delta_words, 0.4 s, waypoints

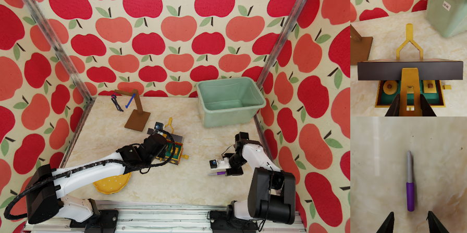R 244 835 296, -20 98 -2, -7 0 100, 47. L -76 697 386, 23 62 75, 96 0 -29, 26. Camera 885, -1 79 61, 100 1 0

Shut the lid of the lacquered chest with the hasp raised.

R right 0 tipleft 1 open 1 L left 9 down 36 near 32 tipaway 8 ccw 2 tipright 5 close 1
